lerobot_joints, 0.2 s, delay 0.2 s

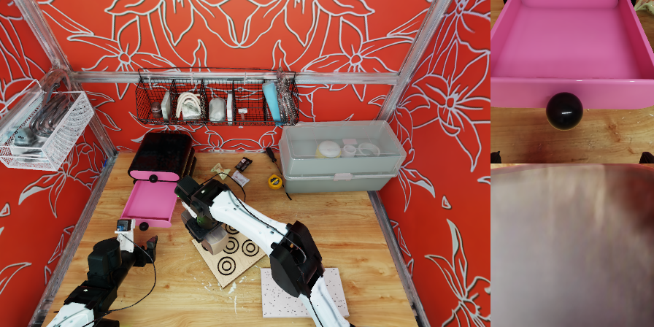R joints 52 127 118 -69 0 6, 301 70 125, 13 16 -98, 71 -70 -2, 65. L joints -7 45 10 5 -4 -2, 278 282 103, 87 -3 -50, -4 -100 0, 92. Camera -74 -65 877, 66 2 -75, 2 -100 -1
{"right_j1.pos": 52.3, "right_j2.pos": 126.6, "right_j3.pos": 118.4, "right_j4.pos": -69.4, "right_j5.pos": 0.4, "right_j6.pos": 6.1, "right_grip.pos": 70, "left_j1.pos": -6.6, "left_j2.pos": 45.0, "left_j3.pos": 10.1, "left_j4.pos": 5.0, "left_j5.pos": -4.0, "left_j6.pos": -2.2, "left_grip.pos": 99}

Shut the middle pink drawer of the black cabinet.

{"right_j1.pos": 52.8, "right_j2.pos": 126.4, "right_j3.pos": 117.9, "right_j4.pos": -68.8, "right_j5.pos": 2.5, "right_j6.pos": 6.7, "right_grip.pos": 26, "left_j1.pos": -5.1, "left_j2.pos": 52.7, "left_j3.pos": 10.2, "left_j4.pos": 15.7, "left_j5.pos": -1.9, "left_j6.pos": -0.8, "left_grip.pos": 100}
